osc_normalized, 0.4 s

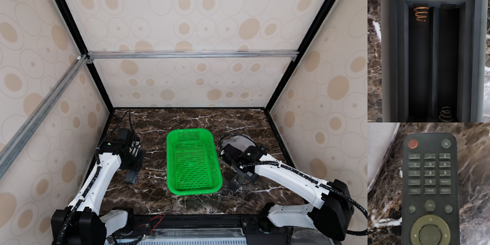R 209 -245 152, 38 -43 -82, -76 -64 -1, 73. L 226 283 149, 23 -6 -97, -15 -99 2, 47. Camera -129 65 881, 65 -1 -76, -1 -100 1

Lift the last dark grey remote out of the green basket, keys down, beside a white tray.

[0.000, 0.000, 0.000, 0.000, 0.000, 0.000, -0.56, -0.007, 0.021, -0.359, 0.000, -0.016, -0.114, 0.94]
